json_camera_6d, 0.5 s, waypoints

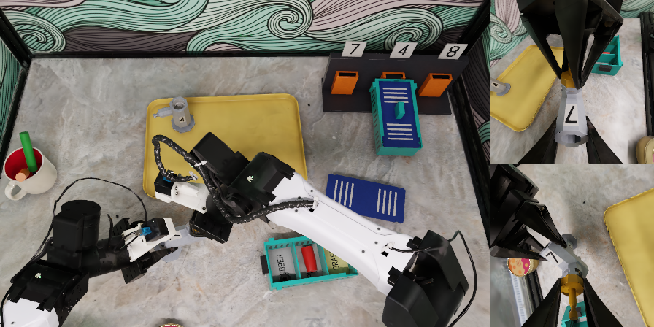R -87 112 771, -50 43 76, 26 -76 60, 31. L -145 144 784, 73 -9 68, 38 88 -29, 36. Camera 901, 0 -43 -90
{"right": {"position": [-0.087, 0.112, 0.771], "rotation": [-0.828, -0.494, -0.267, 0.259, -0.758, 0.599], "gripper": 0.031}, "left": {"position": [-0.145, 0.144, 0.784], "rotation": [0.574, -0.469, -0.671, 0.380, 0.879, -0.288], "gripper": 0.036}}

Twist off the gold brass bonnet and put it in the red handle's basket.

{"right": {"position": [-0.079, 0.109, 0.762], "rotation": [-0.830, -0.498, -0.252, 0.267, -0.751, 0.603], "gripper": 0.028}, "left": {"position": [-0.145, 0.142, 0.783], "rotation": [0.573, -0.466, -0.674, 0.381, 0.880, -0.284], "gripper": 0.000}}
